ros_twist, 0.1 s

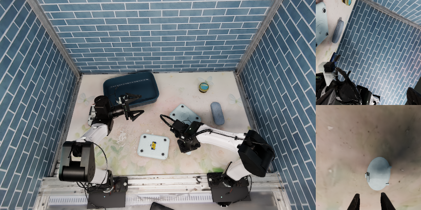R 161 -113 47, -1 -1 -100, 24 -97 0, 24. L 341 122 235, 29 -95 -6, 40 6 91, 87. Camera -112 43 980, 51 -1 -86, -4 -100 -1

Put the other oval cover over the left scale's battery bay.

right_twist: {linear: {x: -0.002, y: -0.002, z: -0.039}, angular: {x: -0.03, y: 0.03, z: -0.04}}
right_gripper: {position: 0.024}
left_twist: {linear: {x: -0.089, y: -0.103, z: 0.005}, angular: {x: 0.00, y: -0.01, z: -0.41}}
left_gripper: {position: 0.087}
